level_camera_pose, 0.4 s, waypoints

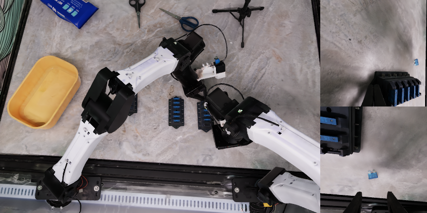R 182 790 145, 6 100 -3, 99 -5 14, 35. L 124 826 296, 56 72 -40, 11 -55 -83, 0. Camera 845, -3 95 31, 100 3 0
R545698286506600497599495514035 L531707324556572460511445417000

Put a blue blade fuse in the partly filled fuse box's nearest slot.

R545702286501600499595499530036 L528713324551576460516446417000
